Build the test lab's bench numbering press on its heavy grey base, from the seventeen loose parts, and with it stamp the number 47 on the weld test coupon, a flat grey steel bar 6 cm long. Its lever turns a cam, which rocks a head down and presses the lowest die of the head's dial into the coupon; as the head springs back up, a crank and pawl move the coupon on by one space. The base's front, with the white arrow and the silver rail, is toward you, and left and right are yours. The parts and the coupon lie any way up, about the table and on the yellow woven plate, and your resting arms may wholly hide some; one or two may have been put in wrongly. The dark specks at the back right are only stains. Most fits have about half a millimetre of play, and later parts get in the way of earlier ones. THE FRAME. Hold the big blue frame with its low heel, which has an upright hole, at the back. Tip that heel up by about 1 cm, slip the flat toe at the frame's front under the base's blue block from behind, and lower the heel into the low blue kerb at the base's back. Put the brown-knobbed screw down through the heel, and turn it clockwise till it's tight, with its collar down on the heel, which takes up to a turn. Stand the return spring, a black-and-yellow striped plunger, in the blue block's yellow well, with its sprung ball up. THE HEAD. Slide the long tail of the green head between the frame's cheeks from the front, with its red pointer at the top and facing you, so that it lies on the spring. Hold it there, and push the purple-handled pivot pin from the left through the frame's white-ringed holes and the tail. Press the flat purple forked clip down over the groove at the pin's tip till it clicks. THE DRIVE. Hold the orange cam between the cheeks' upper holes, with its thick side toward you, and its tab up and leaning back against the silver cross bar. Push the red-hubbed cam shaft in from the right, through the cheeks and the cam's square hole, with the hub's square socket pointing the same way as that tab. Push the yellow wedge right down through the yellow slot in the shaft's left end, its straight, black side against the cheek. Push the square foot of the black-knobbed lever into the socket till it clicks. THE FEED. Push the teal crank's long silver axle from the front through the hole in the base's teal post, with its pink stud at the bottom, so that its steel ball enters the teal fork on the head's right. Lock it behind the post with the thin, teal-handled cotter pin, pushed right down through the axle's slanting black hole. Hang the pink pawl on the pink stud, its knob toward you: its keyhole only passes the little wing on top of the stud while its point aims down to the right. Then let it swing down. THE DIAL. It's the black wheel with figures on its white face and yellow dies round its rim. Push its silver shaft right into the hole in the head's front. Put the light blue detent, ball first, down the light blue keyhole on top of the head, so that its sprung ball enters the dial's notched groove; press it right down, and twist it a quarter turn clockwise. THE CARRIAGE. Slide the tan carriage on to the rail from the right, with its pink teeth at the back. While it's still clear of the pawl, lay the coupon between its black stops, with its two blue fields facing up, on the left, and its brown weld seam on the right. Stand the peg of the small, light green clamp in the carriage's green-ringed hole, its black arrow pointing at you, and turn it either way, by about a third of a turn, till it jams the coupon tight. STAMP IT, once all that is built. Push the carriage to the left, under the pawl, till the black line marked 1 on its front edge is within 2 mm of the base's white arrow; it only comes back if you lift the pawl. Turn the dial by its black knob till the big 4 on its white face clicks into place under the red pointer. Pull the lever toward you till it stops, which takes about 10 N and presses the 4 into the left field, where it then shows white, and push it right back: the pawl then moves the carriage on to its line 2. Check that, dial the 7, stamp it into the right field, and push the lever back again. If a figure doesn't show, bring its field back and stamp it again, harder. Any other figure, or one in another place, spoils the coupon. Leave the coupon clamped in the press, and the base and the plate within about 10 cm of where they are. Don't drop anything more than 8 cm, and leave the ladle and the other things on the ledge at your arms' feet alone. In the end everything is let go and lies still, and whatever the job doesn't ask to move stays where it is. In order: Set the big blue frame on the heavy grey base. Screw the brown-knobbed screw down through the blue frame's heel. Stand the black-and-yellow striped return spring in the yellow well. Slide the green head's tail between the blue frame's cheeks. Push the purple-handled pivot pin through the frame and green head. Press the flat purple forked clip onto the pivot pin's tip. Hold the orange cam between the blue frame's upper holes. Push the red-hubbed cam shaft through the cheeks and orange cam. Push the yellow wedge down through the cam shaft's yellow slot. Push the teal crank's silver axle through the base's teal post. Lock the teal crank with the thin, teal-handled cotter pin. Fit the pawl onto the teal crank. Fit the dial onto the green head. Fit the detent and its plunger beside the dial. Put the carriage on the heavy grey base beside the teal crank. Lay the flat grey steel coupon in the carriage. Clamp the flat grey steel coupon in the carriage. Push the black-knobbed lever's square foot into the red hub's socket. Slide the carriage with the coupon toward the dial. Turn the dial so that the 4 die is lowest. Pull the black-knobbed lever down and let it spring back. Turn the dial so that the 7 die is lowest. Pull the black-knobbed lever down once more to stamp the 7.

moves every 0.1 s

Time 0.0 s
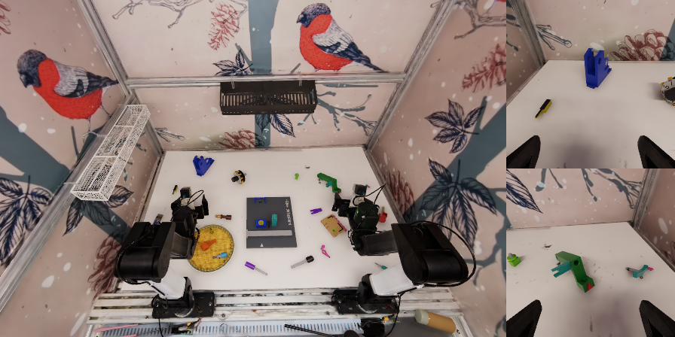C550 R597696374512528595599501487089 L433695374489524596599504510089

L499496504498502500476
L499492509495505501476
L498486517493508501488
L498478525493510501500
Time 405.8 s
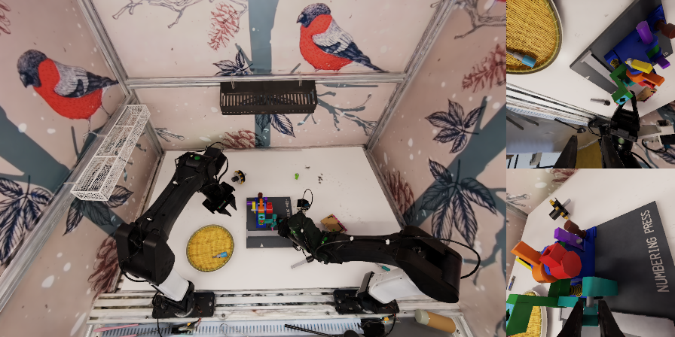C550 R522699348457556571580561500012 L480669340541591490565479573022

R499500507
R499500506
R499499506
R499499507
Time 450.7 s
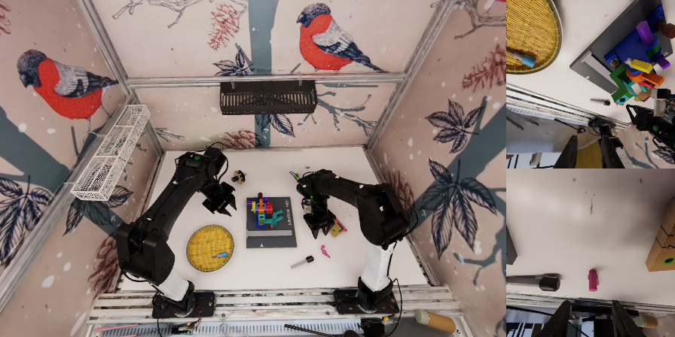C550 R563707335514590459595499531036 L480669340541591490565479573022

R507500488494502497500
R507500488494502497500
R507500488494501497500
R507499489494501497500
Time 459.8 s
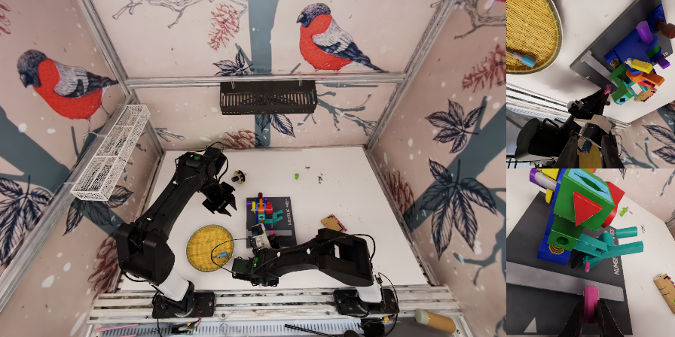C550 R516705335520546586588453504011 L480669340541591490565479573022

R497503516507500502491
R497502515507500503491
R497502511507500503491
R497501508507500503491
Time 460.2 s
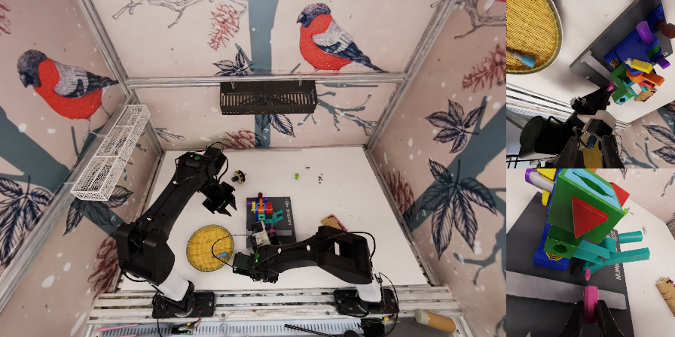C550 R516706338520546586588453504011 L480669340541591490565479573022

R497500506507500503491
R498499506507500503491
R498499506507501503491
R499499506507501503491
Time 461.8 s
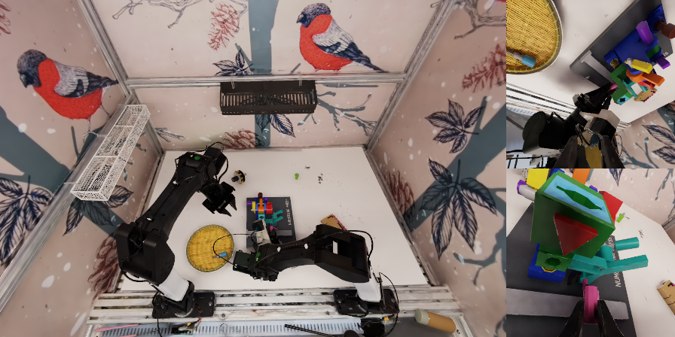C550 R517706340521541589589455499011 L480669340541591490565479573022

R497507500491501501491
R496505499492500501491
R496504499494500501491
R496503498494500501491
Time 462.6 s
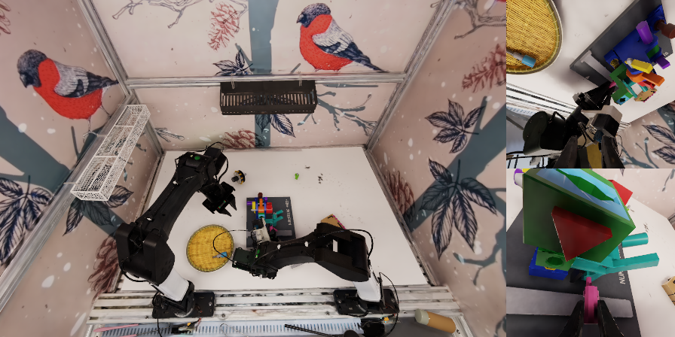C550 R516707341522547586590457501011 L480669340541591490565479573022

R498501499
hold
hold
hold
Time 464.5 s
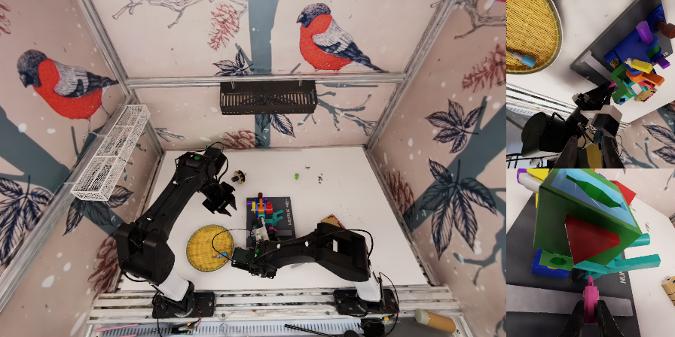C550 R516707341522548585590456502011 L480669340541591490565479573022

hold
hold
hold
R500501500501501500491
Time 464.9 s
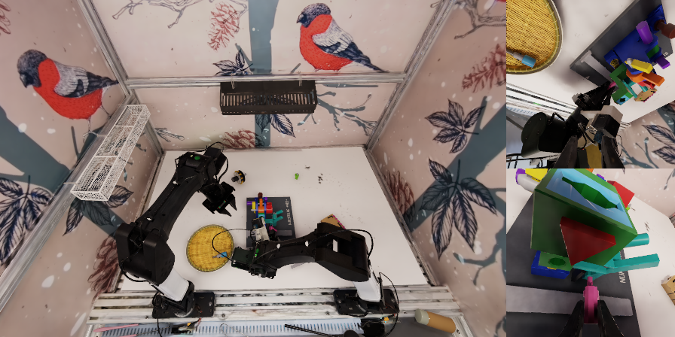C550 R516707341522548585590456501011 L480669340541591490565479573022

R500502500
R500502500
R501502501
hold
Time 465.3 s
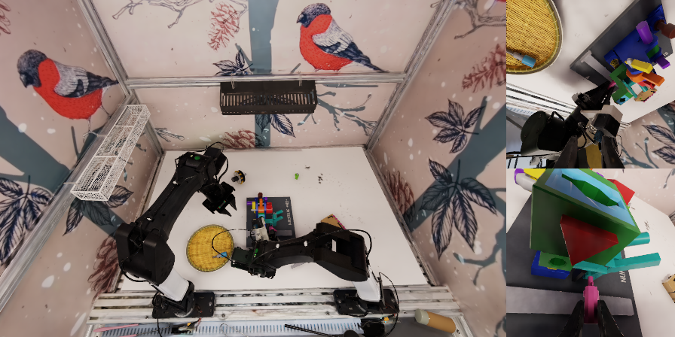C550 R516707341523548585590457500011 L480669340541591490565479573022

hold
hold
hold
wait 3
R499501501500500500507
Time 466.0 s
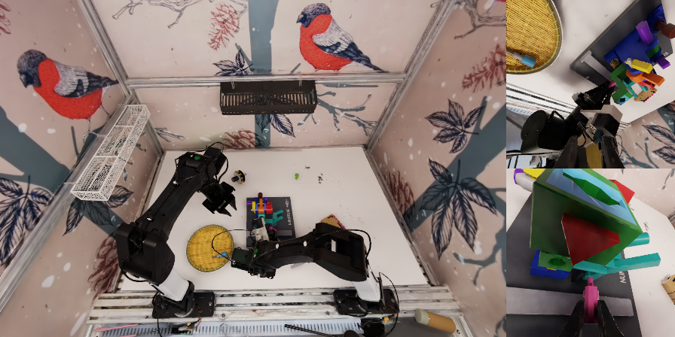C550 R516707341523547585590456500011 L480669340541591490565479573022

hold
R499501503
R500500504
R500500504
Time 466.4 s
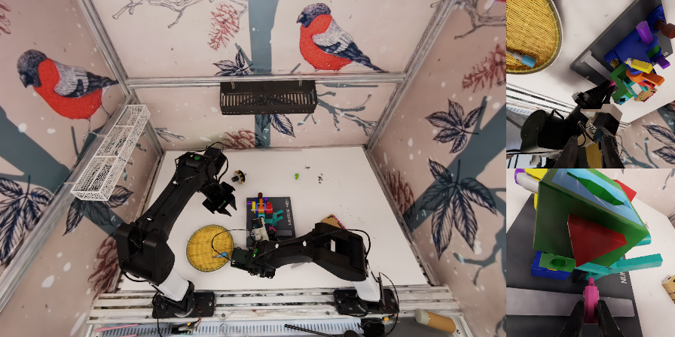C550 R516708341523547585590456500011 L480669340541591490565479573022

R500500504
R499500502
hold
hold
hold
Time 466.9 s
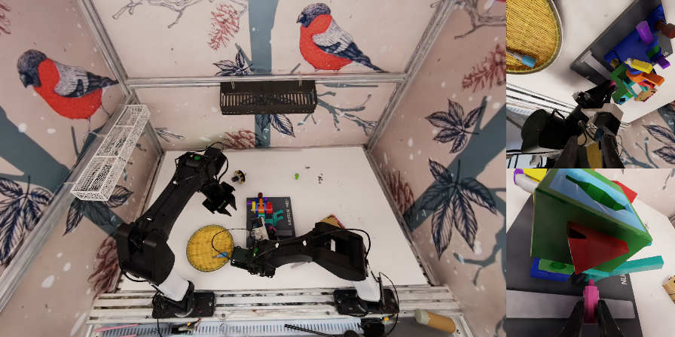C550 R516708341523547585590456500011 L480669340541591490565479573022

hold
hold
hold
hold
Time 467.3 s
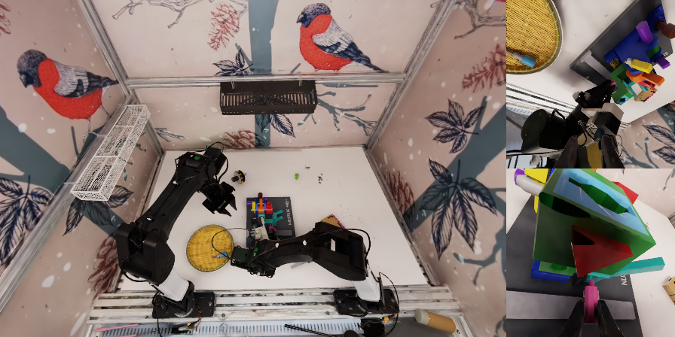C550 R516708342523547585590456500011 L480669340541591490565479573022

hold
R500500502
R500501504501501500500
R501501506
R501501508502500500500
R500501508
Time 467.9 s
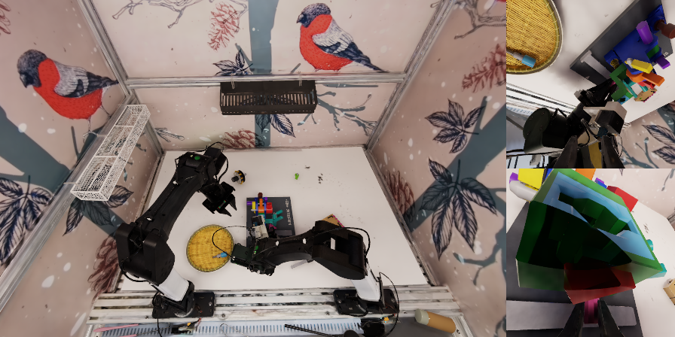C550 R516708343523546585590456499011 L480669340541591490565479573022

R500501507
R501501504
R502501503
R500500500500500500500
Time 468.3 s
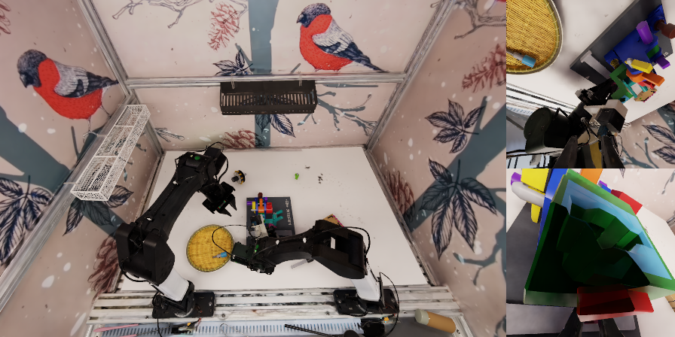C550 R516707344523546586589454500011 L480669340541591490565479573022

hold
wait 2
R501500500500500506508
R501500500500500513500
R502500500500501518500
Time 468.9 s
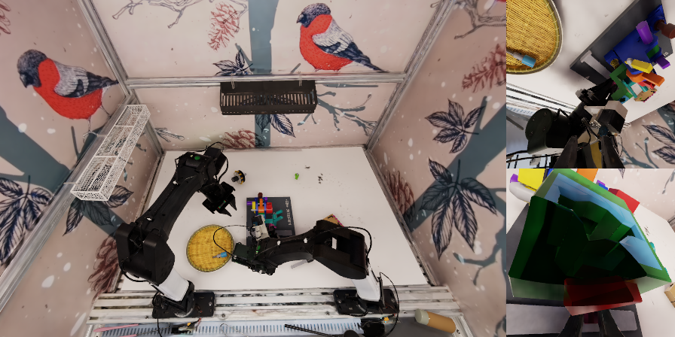C550 R516708344521545587591458500011 L480669340541591490565479573022

R501499501498501522500
R499499501497500524500
R499499501497500526500
R498499501497500525500
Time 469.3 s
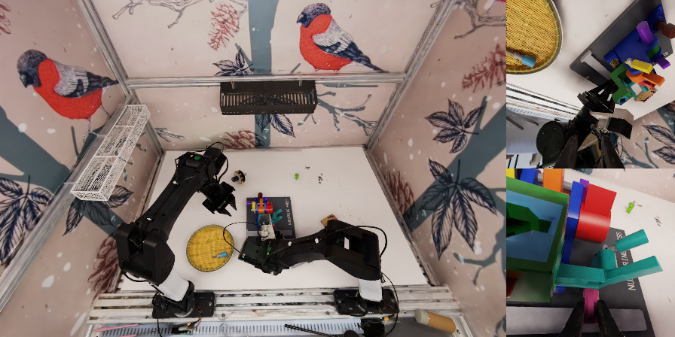C550 R517708344513548587597476499011 L480669340541591490565479573022

R497499501497500525500
R497499501497499525500
R497499501497499526500
R497499501497499521500
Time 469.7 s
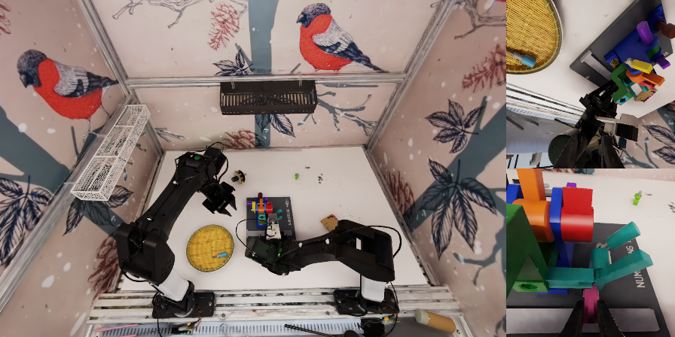C550 R518708344504550587600494499011 L480669340541591490565479573022

R496499501497500514500
R496499501497500510500
R496499501497500508500
R496499501497500508500
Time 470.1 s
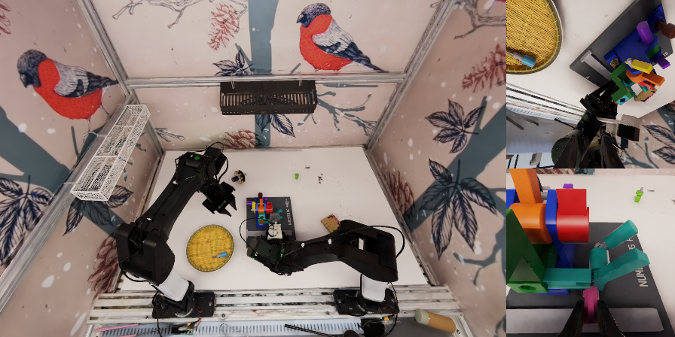C550 R518708344501550586600500499011 L480669340541591490565479573022

R497499501497499508500
R497499500498499507500
R497499500498499506500
R497499500498500505500
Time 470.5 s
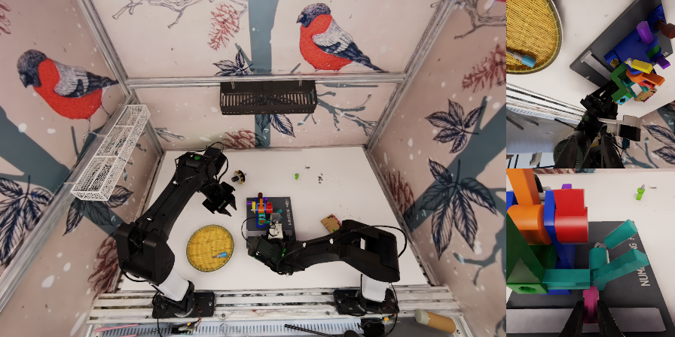C550 R518708344500551586600502499011 L480669340541591490565479573022

R497499500498500504500
R497499500499500504500
R497499500499499503500
R498500500499500501490 L499503505506506500526
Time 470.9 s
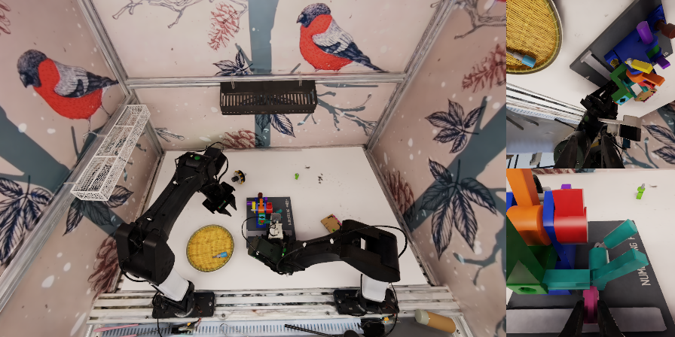C550 R517708344499551586600503499011 L480669340541591490565479573022

R499500500500500500490 L498506510511511501526
R499500500500500500526 L497509516516516502514
R499500500500500500526 L495512521520519502500
R500496493500500499520 L494513526522520502500
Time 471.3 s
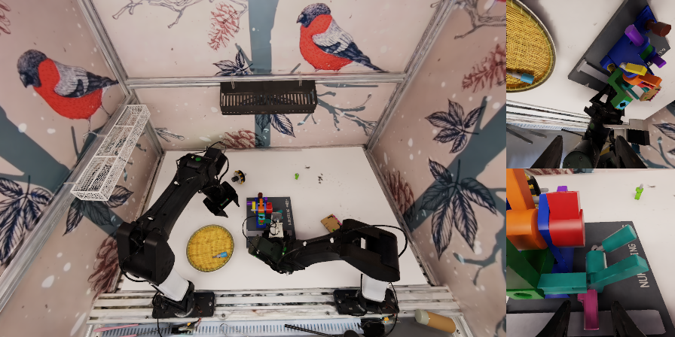C550 R518708345500551586600504497035 L479672343539592494574472560048

R498493484 L494514530523520502500
R499489479 L493514535524520502500
R499484476501499498500 L493515538525521503500
R505471486502493498500 L492517541525521503500
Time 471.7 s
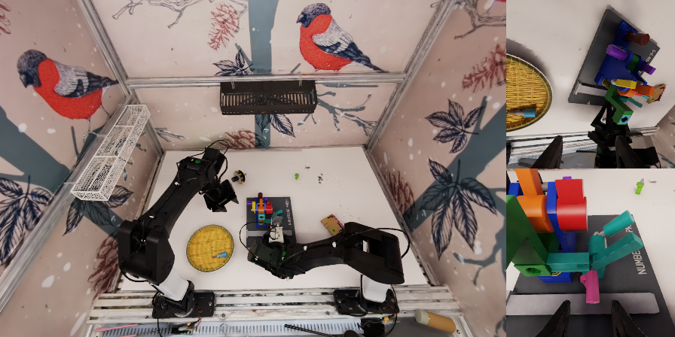C550 R517707340498553585600504499035 L478677351539592505584462539048

R513461496503487498500 L493519543525521503500
R522457502503481497500 L493522545524521503500
R524460506502477497500 L493522545523521503500
R512475503501479496500 L495516537519516502500
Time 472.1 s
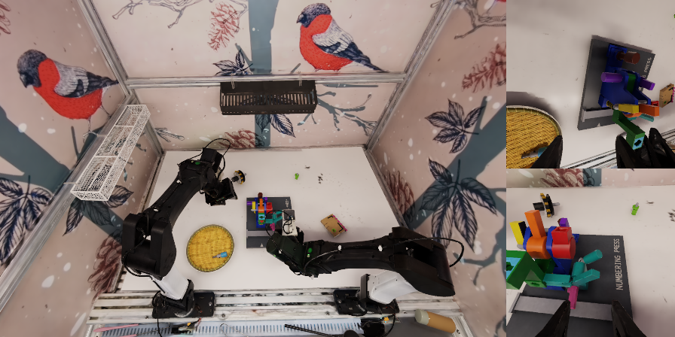C550 R527693342487550586599507511035 L475683361539591515590459515048

R510480502501477495500 L495515537520516502500
R512483502501474494500 L495515539521517502500
R511488500500478495500 L496513534518514502500
R510484501501478497500 L496515537518515502500
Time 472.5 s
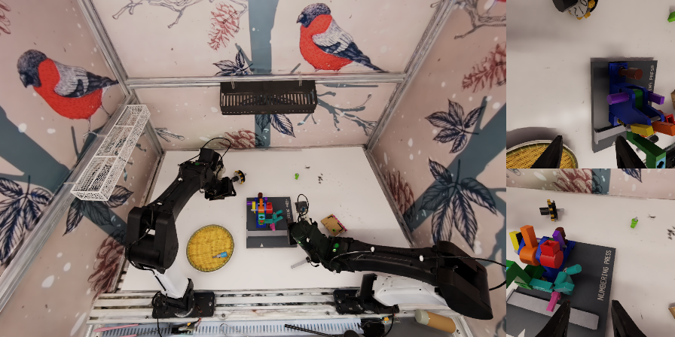C550 R534687345475550583596505526035 L473688369540589522591459497048

R507486500501476497500 L497515539520517501500
R514490500501476496500 L496518544523519501500
R514489500501476496500 L496519546524521501500
R509493497500474495500 L497517546525522501500
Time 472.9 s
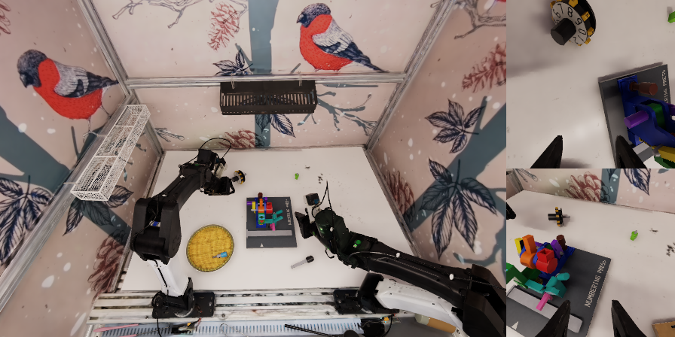C550 R542681349464548580592505539035 L471695379542586528590463477048

R508498495499474495500 L498515546527523500500
R508501493499474495500 L499512545527523500500
R506500492499474496500 L499511543528523500500
R505500492499474496500 L500510541527523500500
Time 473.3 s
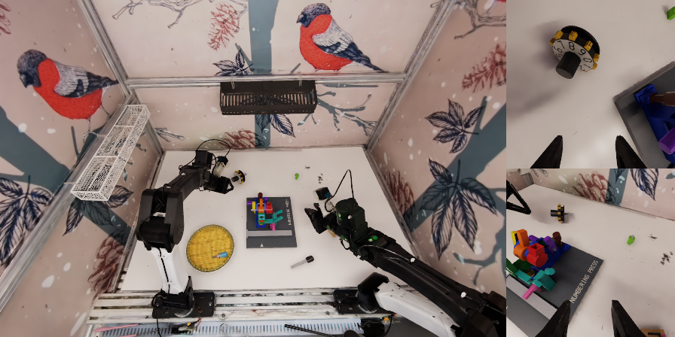C550 R551680352456550574587502550035 L469701389548581535584471454048

R504498492499474497500 L500507540528523500500
R503494493501473499500 L501504538528523500500
R502487494502473500500 L501500537529524500500
R502486496503471501500 L502496535530524500500
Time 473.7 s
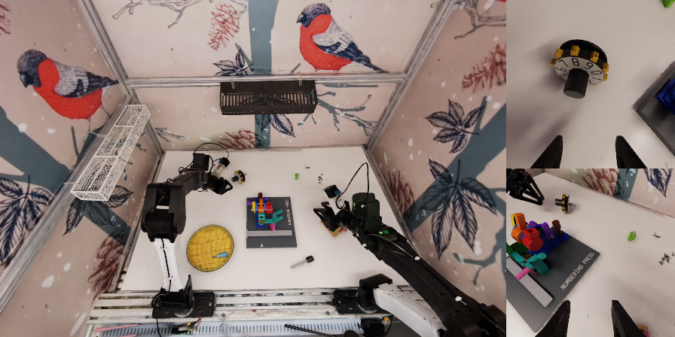C550 R559680353447553566579502561035 L468708396554575538573481434048

R501487495503471501500 L502492533530523500500
R495490493502475501500 L503489527525518499500
R492491491502475502500 L504487522519512499500
R493491491502476502500 L504486518514508498500
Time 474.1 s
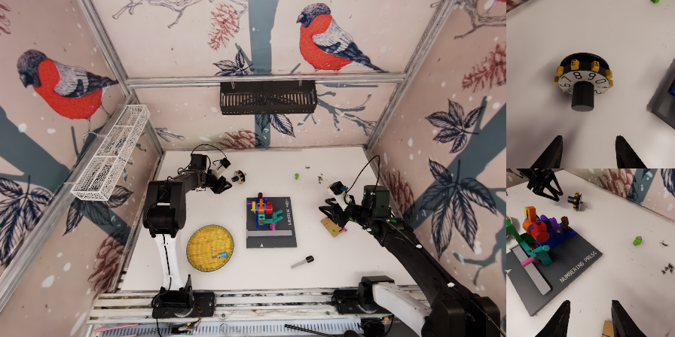C550 R562679354439553558570501572035 L467709400559570540563492423048

R497492493502478502500 L504487515511505498500
R496493493502480502500 L503489514510504498500
R491493491502483503500 L502491513508503498500
R492494491501483503500 L501492511507502498500
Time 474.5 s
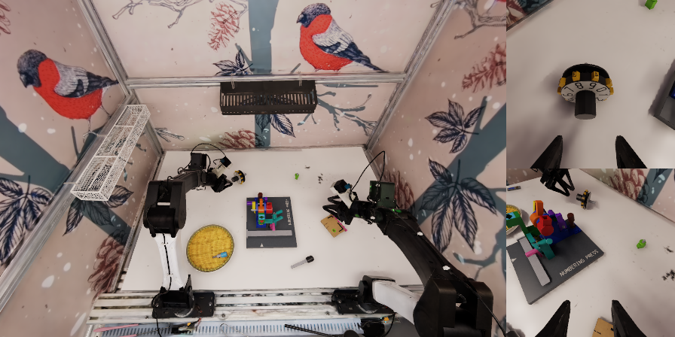C550 R565679355433554550560500580035 L468707402562566543559496420048

R493494492501483504500 L500494508505501498500
R496494494501482504500 L500496504
R495494493501482504500
R492494491501485504500
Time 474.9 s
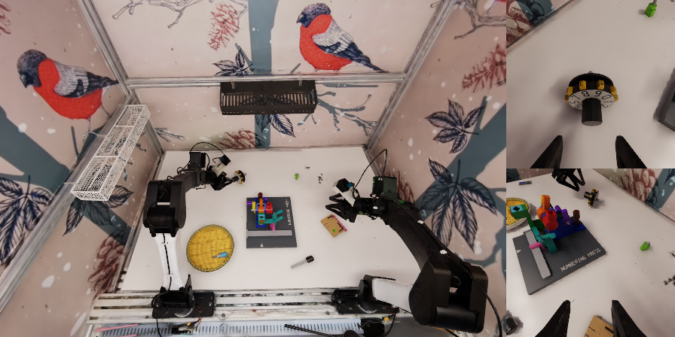C550 R567679356429555544552499585035 L468705404563563545559499419048

R489493489500488505500
R488493489500491505500 L500502499
R489493492500493506500 L500502499
R490493493500494506500 L500502499
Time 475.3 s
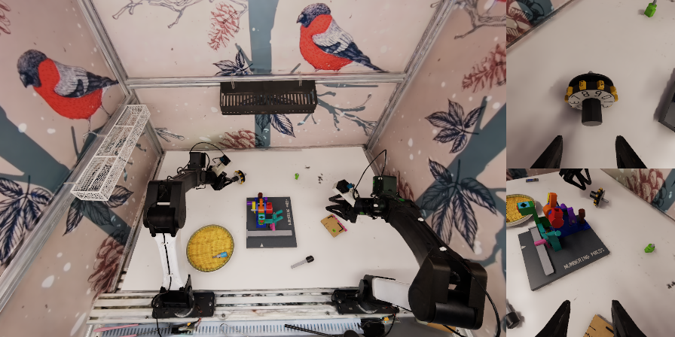C550 R567679355427555541548499588035 L468705404563563545559499419048

R490492494500494506500
R491493495499495505500
R493495497499496504500
R496498497499498502500
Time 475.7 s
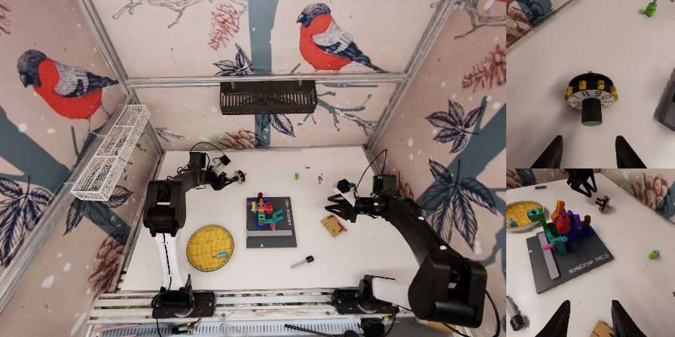C550 R565677354423551538545501589035 L468705404563563545559499419048

R498500498
hold
hold
hold
L508508504499499501500
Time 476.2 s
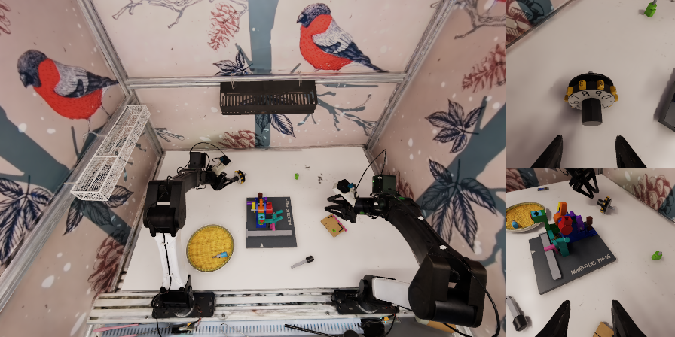C550 R565677354423551537544502590035 L468705404563564545559499419048

L516515508498498502500
L519518512498498502500
L520516515500498502500
L513508516502498502500
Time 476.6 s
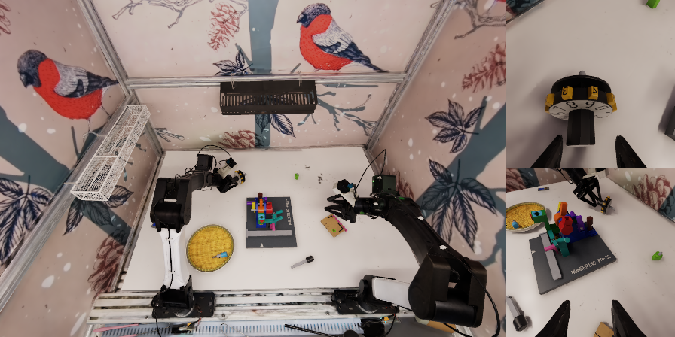C550 R565677354423551537544502590035 L474713405563566541558495419048

L506502516503497502500
L502498513503497502500
L500496510503497502500
L500496508503498502500
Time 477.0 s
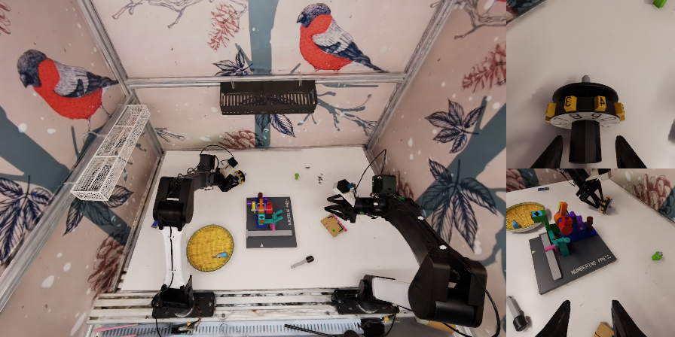C550 R565677354422551537544502590035 L475714407562566543559496420048

L500496507503498501500
L500496506502498501460
L500497505502498501460
L501497504501499501472
